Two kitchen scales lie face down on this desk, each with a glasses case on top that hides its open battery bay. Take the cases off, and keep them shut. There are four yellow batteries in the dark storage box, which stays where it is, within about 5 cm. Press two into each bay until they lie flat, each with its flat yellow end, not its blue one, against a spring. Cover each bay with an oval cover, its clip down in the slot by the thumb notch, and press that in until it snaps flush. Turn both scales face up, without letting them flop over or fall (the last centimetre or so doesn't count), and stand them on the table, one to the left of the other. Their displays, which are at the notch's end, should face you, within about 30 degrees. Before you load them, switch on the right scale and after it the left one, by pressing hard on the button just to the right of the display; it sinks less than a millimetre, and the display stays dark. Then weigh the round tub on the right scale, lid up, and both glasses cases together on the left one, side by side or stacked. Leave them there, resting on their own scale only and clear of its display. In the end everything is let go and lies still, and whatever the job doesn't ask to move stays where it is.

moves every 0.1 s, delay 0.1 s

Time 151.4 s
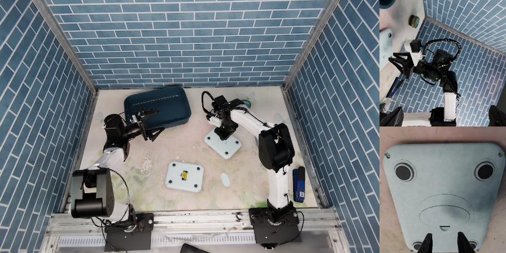C559 R537735367502600497573501569024 L464686368588507546487409539087

R492483457503513501500
R488477460505514503500
R489479461505515503500
R491483459503516502500
R492485457503517502500
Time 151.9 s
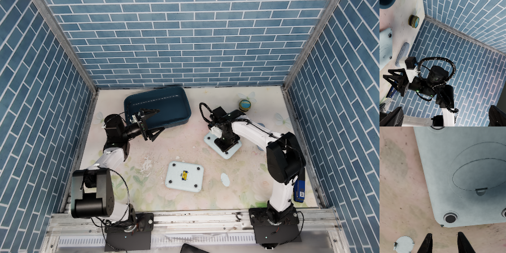C559 R535730349502600497581500559024 L464686368588507546487409539087

R493486457502516502500
R494486456502517502500
R494485456502517502500
R495487454501517501500
R496490455501516501500
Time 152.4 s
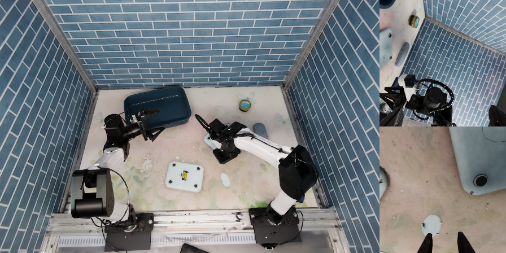C559 R531725333501600499589500546024 L464686368588507546487409539087

R498492459500516501500
R500495464500515501500
R501496470499513501500
R502497479499510501500
R502503486500507501500
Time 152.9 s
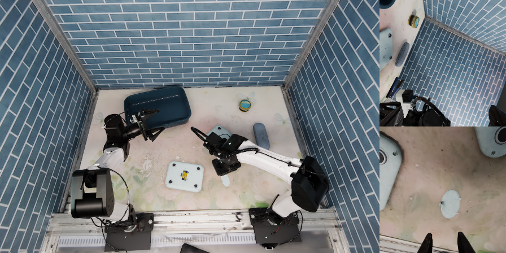C559 R530723321500600499594500534024 L464686368588507546487409539087

R502507490500505501500
R502510490500503501500
R499508493501502502500
R498508494502502502500
R497508495502502502500
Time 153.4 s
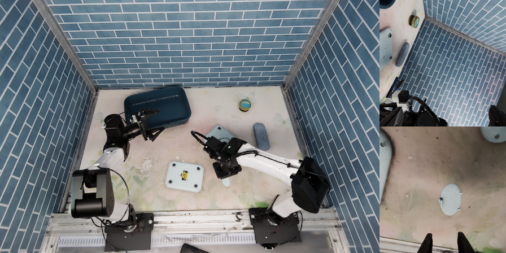C559 R531727319502600497595499530024 L464686368588507546487409539087

R498509495502502502500
R498507496501502502500
R499504497
R498502497
R499502497
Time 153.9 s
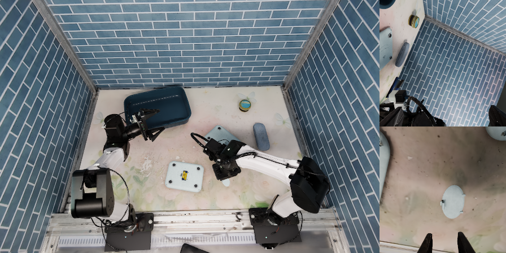C559 R531729319501600498596500529024 L464686368588507546487409539087

R500502496
R500502496
R500501496
R499499498
R498497499
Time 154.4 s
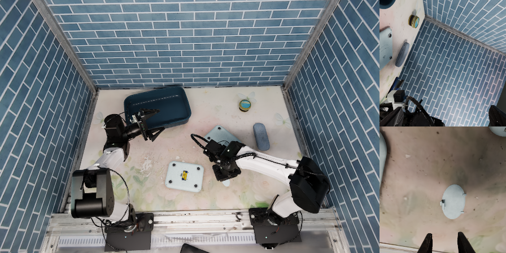C559 R531730318501600498596500529024 L464686368588507546487409539087

R499497500
hold
hold
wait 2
R501510500 L512500490500505500500
R501518500 L523500480500510500500
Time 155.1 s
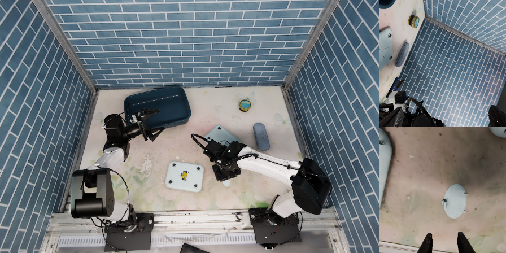C559 R530729318500600498596501528024 L464686368588507546487409539087

R500524500500501500500 L531500473500513500500
R498526502 L537500466500516500500
R496529504 L537499464500516500500
R496530504500502500500 L534498464500516500500
R496524504 L534498464500516500500
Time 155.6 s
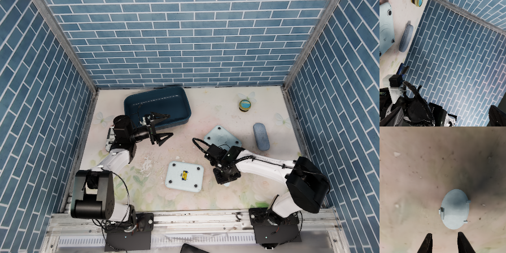C559 R531738317500600498596500528024 L477686359595507529494408540087

R496517504 L534499464499516500500
R496512504 L533500465499516501500
R498511502 L534500466499515501500
R500511501 L535499468499514500500
R501509500 L529497475500510500500
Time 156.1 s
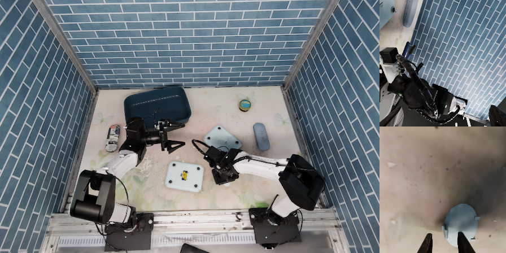C559 R530742318498600499596502527024 L492686347599507509503409541087

R501508500 L529497484500506500500
R501506500 L530498493
R502506500 L523498500
R502506499 L514497504
R502506499499500498495 L505495506
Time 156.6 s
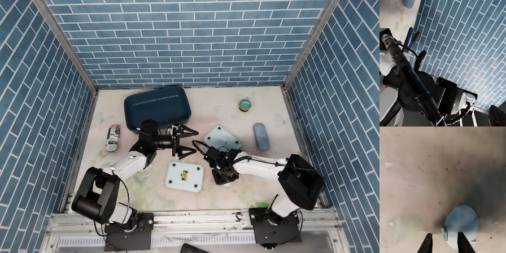C559 R530743318499600499596501527024 L502687341600508500507409541087

R502505499499500498495 L502493506
R501503500500500499492 L502493505
R500501501500500500492 L502495503
R500500501500500500493 L501497501
hold
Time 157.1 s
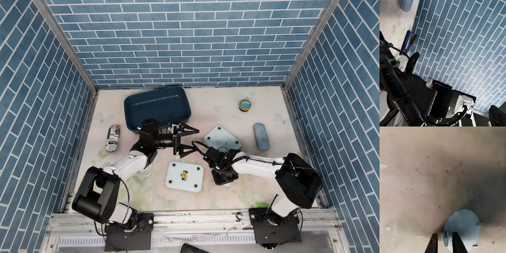C559 R530744318499600499596501527011 L502686343600507503505409540087

hold
hold
hold
R500500500500500500495
R500500500500500500495
R500500500500500500495
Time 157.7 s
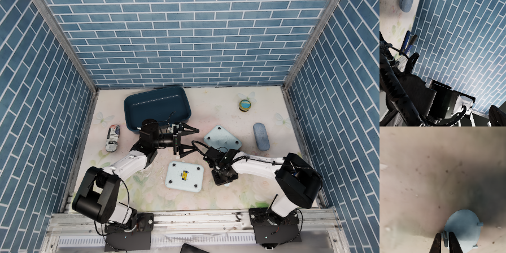C559 R530744318499600499596501527004 L502686343600507503505409541087

R500500500500500500495
hold
hold
R500500500500500500506
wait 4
R500487500
R500475500
R498464503503498505500
R494457507507496511500
R491457509511493516500
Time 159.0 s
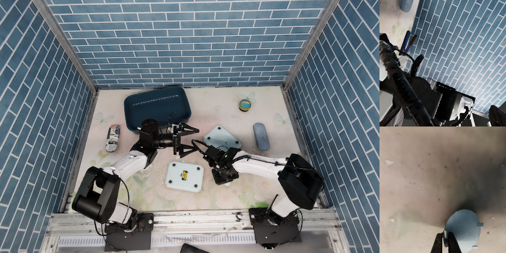C559 R530738318497600500596503528004 L502686343600507503505409541087

R490461511512491519500
R489467512513490520500
R489471511513490521500
R486470512514489522500
R483468514516489524500
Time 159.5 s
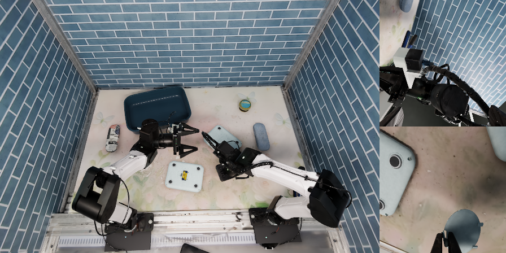C559 R528726321474596513591519537004 L502686343600507503505409541087

R481466516517488525500
R481465516517488525500
R480463516517487526500
R479461516518487526500
R478460515519487527500
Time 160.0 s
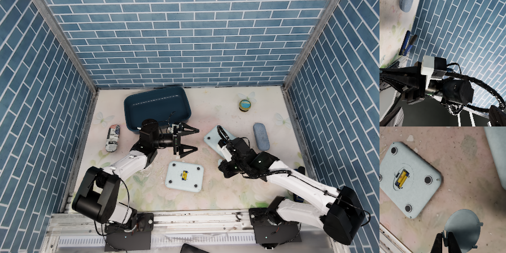C559 R525717325449583523579536550004 L502686343600507503505409541087

R478458515519487527500
R478457515520487527500
R478454514521486527500
R479453513522486528500
R480450513522486528500
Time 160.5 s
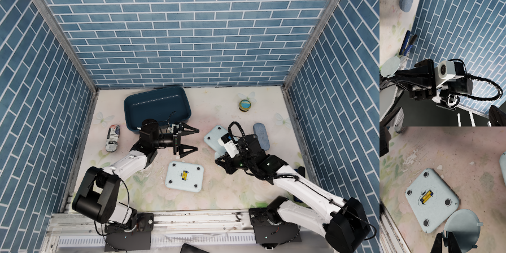C559 R521708330426562527562546563004 L502686343600507503505409541087

R481448512523486529500
R481446511524486529500
R484456507520489522500
R486458506518490520500
R488460506517491519500
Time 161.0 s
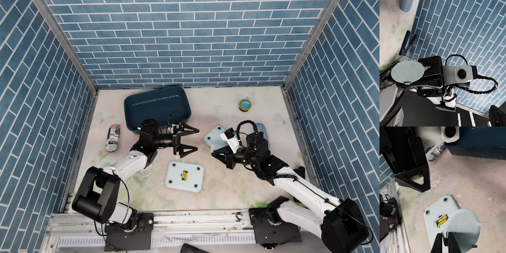C559 R516699334411536526542548577004 L502686343600507503505409541087

R490462506516492519500
R493468504513493515500
R494469502513494514500
R495470502512495513500
R496473502511495512500
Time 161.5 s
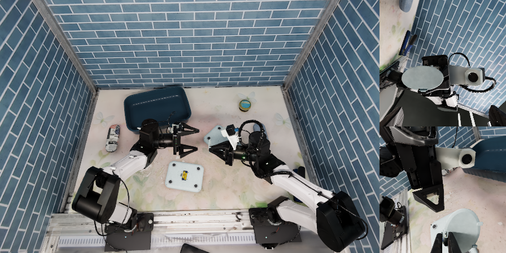C559 R514693336405520523530547583004 L502686343600507503505409541087

R497474502511495511500
R497473502511495512500
R497474501511495511500
R498478499509496509500
R500480498508498507500
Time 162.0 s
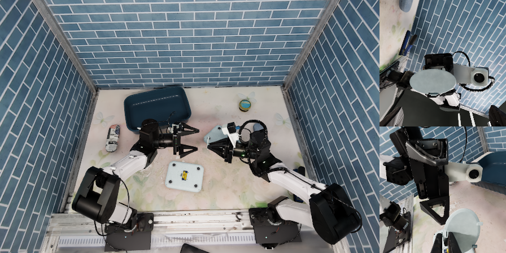C559 R512689337403511520523545586004 L502686343600507503505409541087

R501483497507498505500
R501486498506499504500
R501487498506499504500
R501487498506499504500
R502489499505499503500
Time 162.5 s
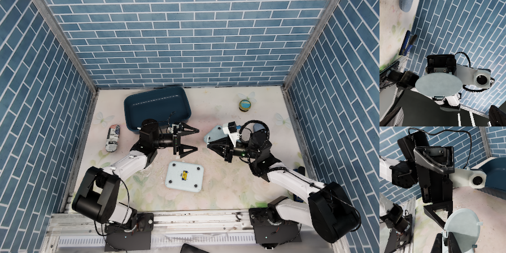C559 R512687337402507519520543588004 L502686343600507503505409541087

R501492499503500502500
R501495499
R500497499
R500498499
hold
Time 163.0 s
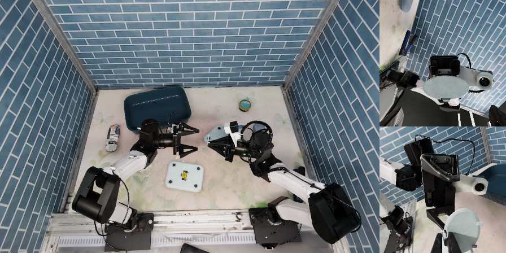C559 R513685337402504519519540589004 L502686343600507503505409541087

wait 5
L509500499501501500500
L517499499
L521499499501502500500
L517499504
L514502508
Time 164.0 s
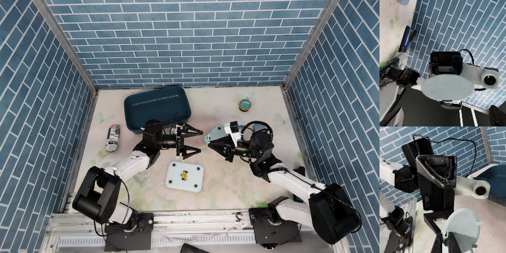C559 R513685337402504519519540589004 L507684340600507499507408539087

L512504509
L513503508
L513502508
L510501508
L510502508
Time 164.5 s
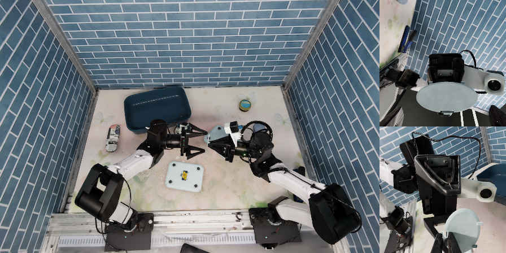C559 R513685337402505519519541589004 L510685340600508499508408539087

L511502509
L511502509
L509501509
L505501508
L504501508
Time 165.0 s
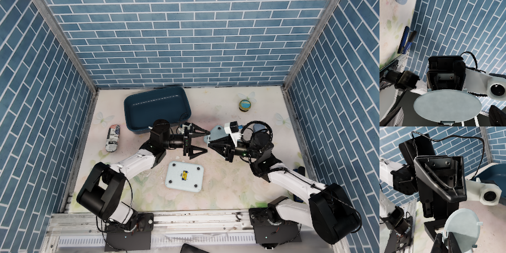C559 R513685337402505519519541589004 L512685341600508499508408539087

L504501508
L504501507500499499495
L503501506500499499495
L502500504500499499494
L501499502500500499494
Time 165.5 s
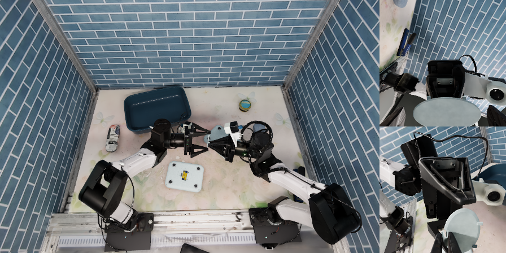C559 R513685337402505519519541589004 L513686342600508501507408539082

L501499501500500500494
L500500500500500500494
L500500499500500500494
L500501499499500500495
hold
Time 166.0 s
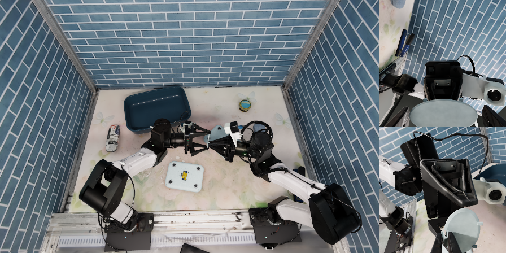C559 R513685337402504519519541589004 L513685343600507501506408539072

hold
hold
hold
L499501499500500500495
L499501499500500500495
L499501499500500500494
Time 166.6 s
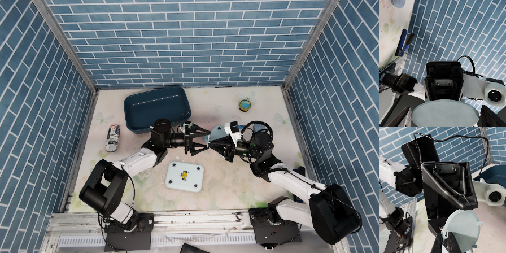C559 R513684337402504520520540590004 L514685343600507501506408539067

R500502500 L499501499500500500494
R500502500 L499501500500500500494
R500502500 L499501500500500500495
R500502500 L499501500500500500495
R500502500 L500501500500500500507
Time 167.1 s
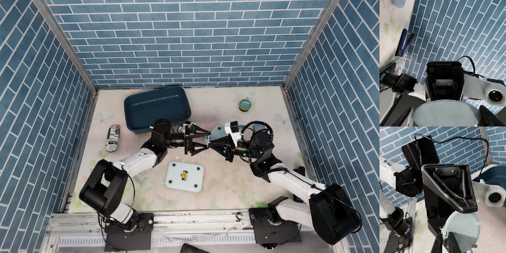C559 R513684337402504520520540590004 L513685343600507501506408540066

R500502500
hold
hold
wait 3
R500501500500500500514
R500501500500500500514
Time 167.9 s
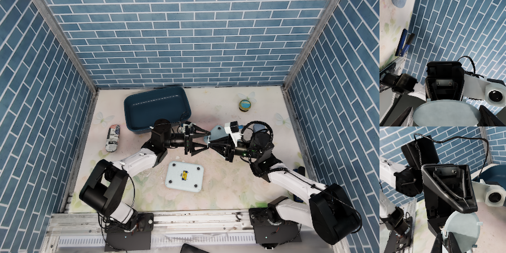C559 R513685337402505520520541589008 L513686343600507501506408540066

R500500500501500500509
R500497501
R500496501
R500496501
R499496501
R499496501
R510496498
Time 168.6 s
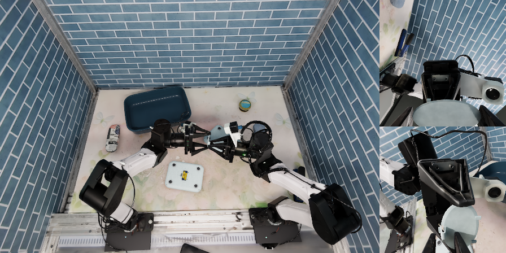C559 R513686337402506519520542588017 L514685343600506501505408539066

R520495496
R533498493500501500500 L487502500501501502500
R540500490498502499500 L474502499502501502500
R534508493491504496500 L472506496508502505500
R524516497485506495500 L475507493514503507500
